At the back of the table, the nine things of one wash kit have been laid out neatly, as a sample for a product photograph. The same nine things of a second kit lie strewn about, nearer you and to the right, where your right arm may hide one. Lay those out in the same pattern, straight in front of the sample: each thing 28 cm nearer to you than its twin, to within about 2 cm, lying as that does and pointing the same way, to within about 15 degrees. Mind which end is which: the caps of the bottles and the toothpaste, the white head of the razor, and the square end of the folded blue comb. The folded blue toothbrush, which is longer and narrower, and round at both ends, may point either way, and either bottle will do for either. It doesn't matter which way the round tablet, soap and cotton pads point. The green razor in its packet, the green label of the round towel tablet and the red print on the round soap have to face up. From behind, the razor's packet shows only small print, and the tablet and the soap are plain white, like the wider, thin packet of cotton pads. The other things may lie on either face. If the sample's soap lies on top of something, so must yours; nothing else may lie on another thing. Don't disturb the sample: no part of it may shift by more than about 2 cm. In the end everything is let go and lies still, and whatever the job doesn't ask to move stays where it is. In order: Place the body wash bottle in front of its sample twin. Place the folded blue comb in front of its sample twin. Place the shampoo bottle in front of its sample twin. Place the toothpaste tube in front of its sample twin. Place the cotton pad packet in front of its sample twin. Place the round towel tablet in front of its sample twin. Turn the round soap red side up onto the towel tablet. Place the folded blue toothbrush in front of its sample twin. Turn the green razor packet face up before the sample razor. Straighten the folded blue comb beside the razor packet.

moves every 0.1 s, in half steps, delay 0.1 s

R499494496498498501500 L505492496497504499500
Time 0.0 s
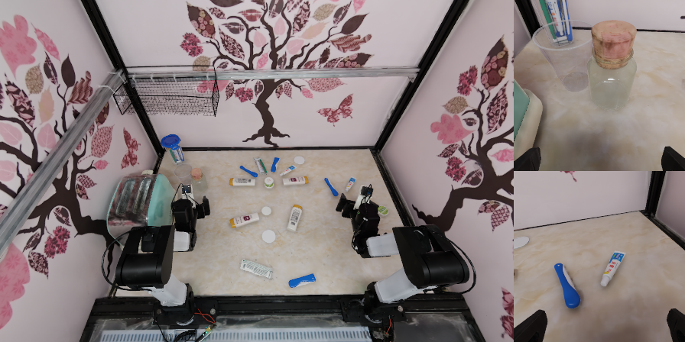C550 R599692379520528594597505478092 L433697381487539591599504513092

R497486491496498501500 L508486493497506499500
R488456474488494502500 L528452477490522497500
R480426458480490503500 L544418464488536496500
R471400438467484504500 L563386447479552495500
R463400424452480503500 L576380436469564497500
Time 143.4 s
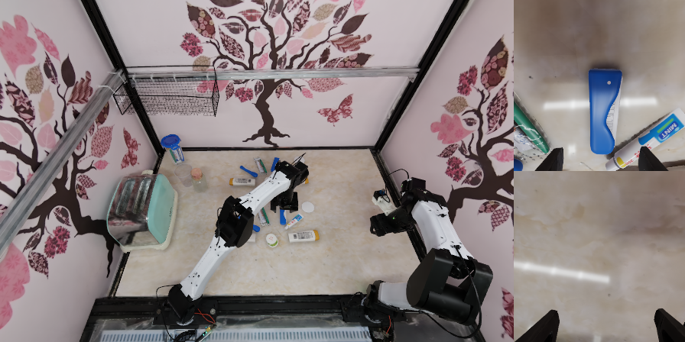C550 R612690342497599516598500519074 L526707370500600499600500496058

L506540515504500499500
L506530515
L507522512
L503518508
L500514504
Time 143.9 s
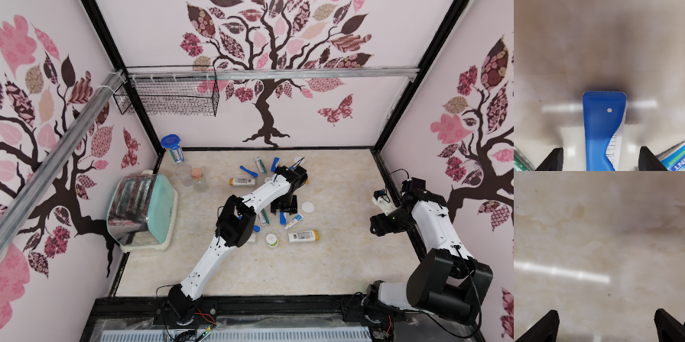C550 R612690342497599516598500519074 L526713372501600500600499496058

L500510504
L500508504
L500506504
L499506503
L499506503
L499504503
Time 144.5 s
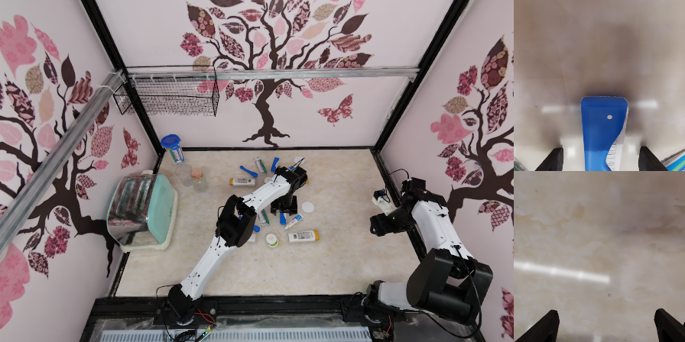C550 R612690342497599516598500519074 L526714372501600500600499496058

hold
hold
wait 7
L498502501499498503460
L498500501498500501460
L502500499498500501470
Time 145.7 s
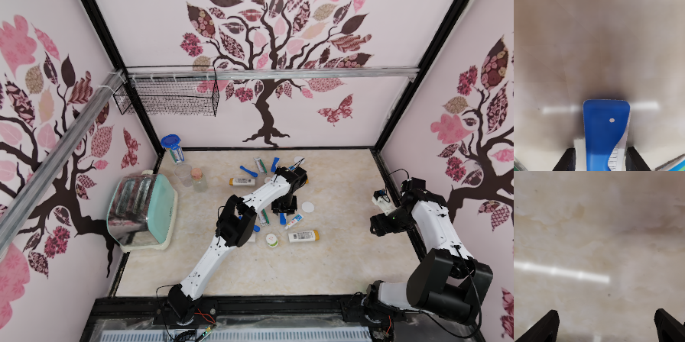C550 R612690342497599516598500519074 L526715372500600501600500496032

L501502497498500501485
L501500497498500501485
L501500497498500501485
L501494497
L501486497
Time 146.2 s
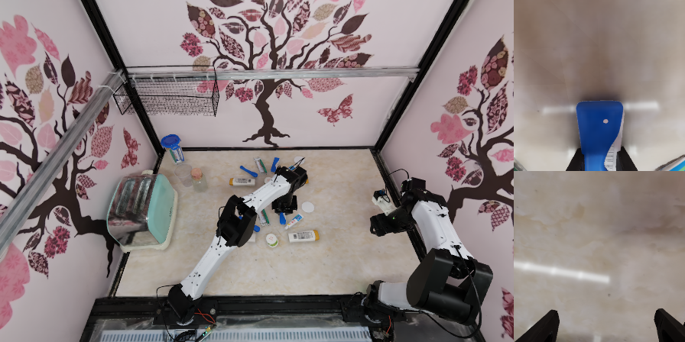C550 R612690342497599516598500519074 L526715372500600500600500496024

L499472496
L499458496
L499452496
L501452497
L498466494
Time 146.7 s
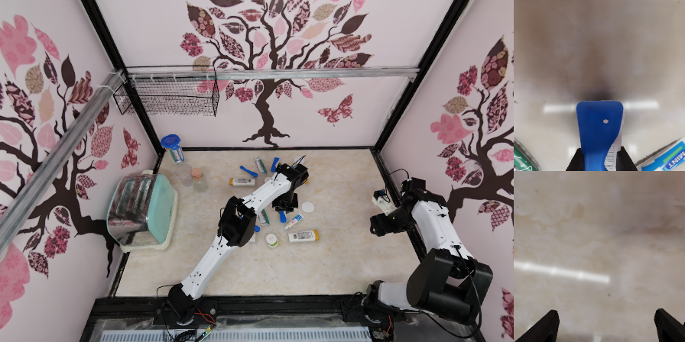C550 R612690342497599516598500519074 L527711373500600500600500496024

L495480493
L495488491
L498488494
L499488496
L499488498
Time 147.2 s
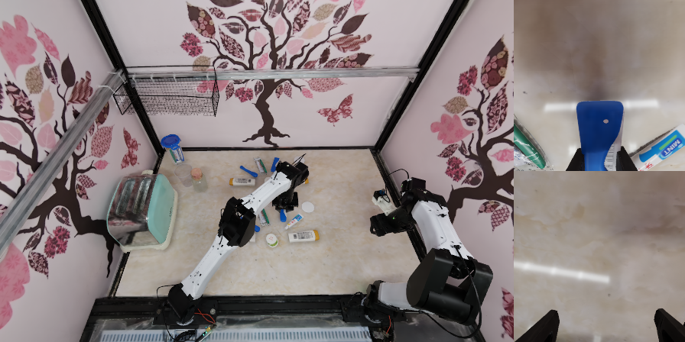C550 R612690342497599516598500519074 L526709372499600500600501496024

L499488498
L502490499
L502490499
L502490499
L502490499
L502490499
L502490499
L502490499
L503490501
L503490501
L503490501
L501490502501502497490
L499490503501506497490
L492494503501518497490
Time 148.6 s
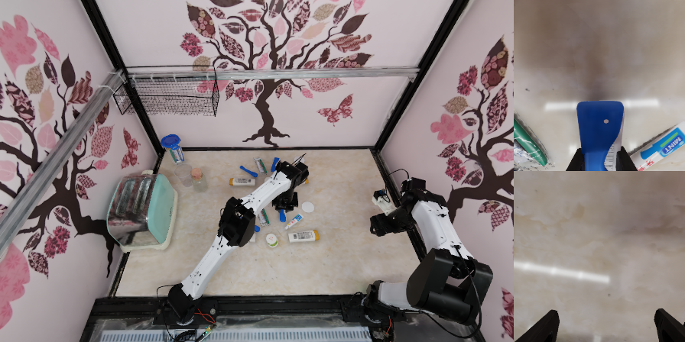C550 R612690342497599516598500519074 L526708372499600500600501495024

L487498505502528499490
L486506507502534499490
L490510514503536497490
L496520512503528497490
L500526513503520497490
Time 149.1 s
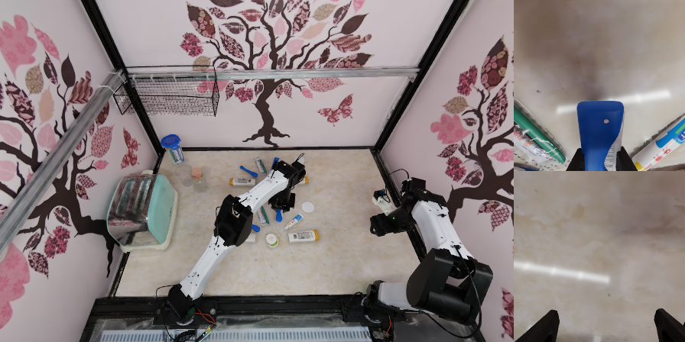C550 R612690342497599516598500519074 L523708372499600498598501480024

L504530511503512497490
L509530512505508496490
L509524512505506496490
L509520512505504496490
L509512512505502496490
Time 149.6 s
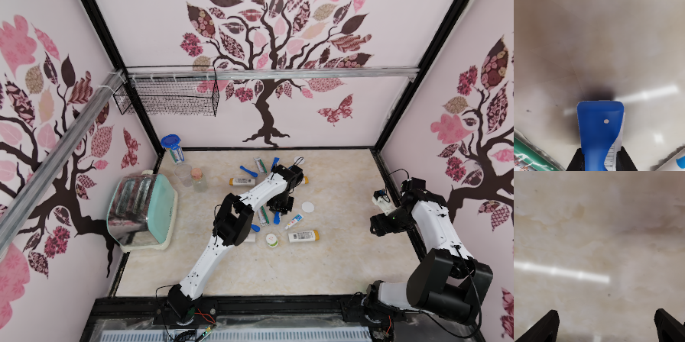C550 R612690342497599516598500519074 L522713372498600498597501474024

L508510510
L507506508
L507504508
L505504507
L505504507
